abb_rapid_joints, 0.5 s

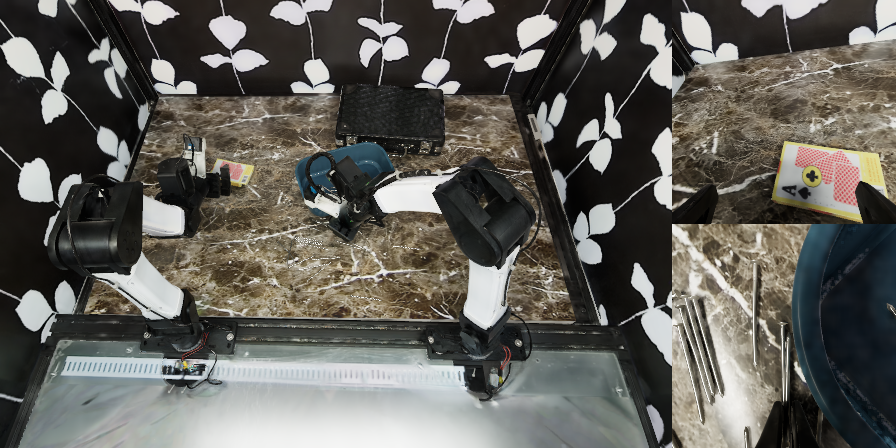R joints 44 106 60 -20 -9 -20, 272 -3 15, 18 40 -90, 91 -42 -1, 4. L joints 4 92 25 45 1 9, 403 324 80, 92 4 -40, -1 -99 -12, 95. Camera -193 -35 842, 50 3 -87, 3 -100 -2
T_ROB_R: MoveAbsJ [44.2,106.2,59.9,-20.5,-8.9,-20.2], vmax, fine, tool0;
T_ROB_R: g_MoveTo 3.7;
T_ROB_L: MoveAbsJ [3.9,92.0,25.1,44.6,1.0,8.9], vmax, fine, tool0;
T_ROB_L: g_MoveTo 94.6;

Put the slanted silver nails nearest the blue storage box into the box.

T_ROB_R: MoveAbsJ [47.0,98.7,64.7,-36.0,-7.5,-20.7], vmax, fine, tool0;
T_ROB_R: g_MoveTo 0.0;
